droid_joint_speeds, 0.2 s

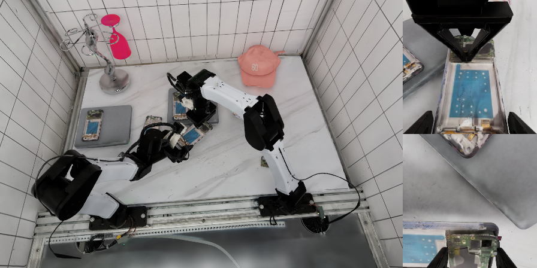R joints 40 130 115 -76 1 -1, 335 -21 81, -1 -1 -100, 66 -75 1, 46. L joints -39 83 20 32 9 5, 261 56 72, 55 -66 -51, -77 -64 1, 73. Camera -161 7 901, 47 -2 -88, -8 -100 -1

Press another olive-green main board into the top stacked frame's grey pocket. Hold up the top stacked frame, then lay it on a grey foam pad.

[0.00, 0.02, 0.00, 0.01, 0.00, 0.01, 1.00, 0.00, 0.00, 0.00, 0.00, 0.00, 0.00, 0.66]
